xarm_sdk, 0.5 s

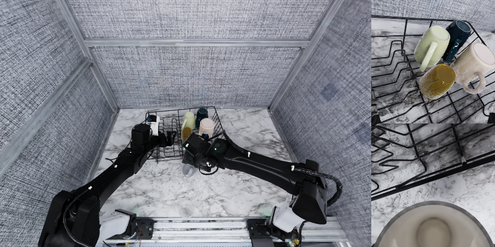R 246 27 154, 34 23 -91, -20 -93 -31, 79. L 375 159 196, 77 -47 -44, -30 -86 40, 95. Camera -61 65 795, 64 0 -77, 0 -100 0
right.set_servo_cartesian([245.5, 26.7, 154.5, -161.0, -15.6, -17.6])
right.set_gripper_position(709)
left.set_servo_cartesian([375.4, 159.4, 195.6, 137.3, -53.6, 17.3])
left.set_gripper_position(848)

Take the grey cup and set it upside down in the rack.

right.set_servo_cartesian([267.6, 35.2, 235.3, -143.6, 8.4, -21.1])
right.set_gripper_position(339)
left.set_servo_cartesian([318.5, 161.8, 266.9, 81.2, -67.1, 54.0])
left.set_gripper_position(850)
